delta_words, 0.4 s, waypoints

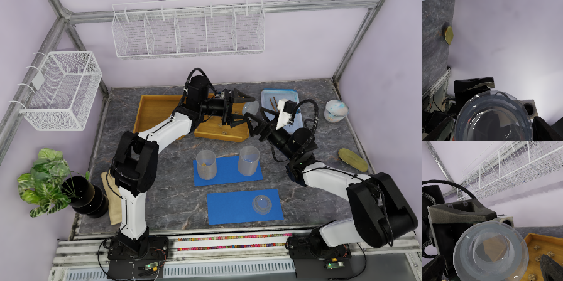R 134 634 503, -62 -13 77, 65 46 60, 91. L 113 635 521, 100 9 -3, 10 -94 32, 71. Camera 888, -2 85 53, 100 2 0

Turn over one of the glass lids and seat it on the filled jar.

R left 3 up 4 away 5 tipaway 1 L up 1 near 1 tipaway 0 close 9
